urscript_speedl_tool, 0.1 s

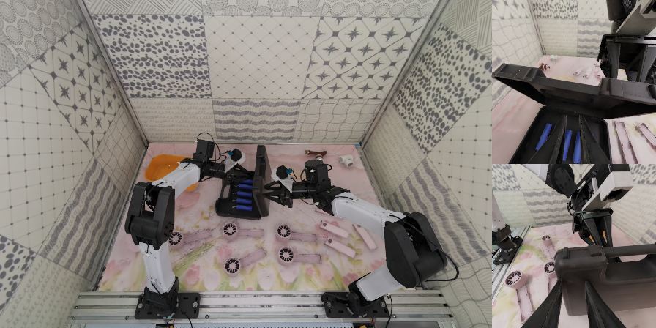R 83 688 441, -93 33 17, 19 4 98, 29. L 7 702 524, 94 34 7, 8 -1 -100, 21. Camera 886, 1 77 64, 100 -1 0

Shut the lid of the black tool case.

speedl(in_tool([0.018, -0.005, 0.145, 0.18, -0.02, -0.07]), a=5) # right
rq_move(171) # right
speedl(in_tool([-0.051, -0.051, -0.037, 0.04, 0.02, 0.01]), a=5) # left
rq_move(193) # left
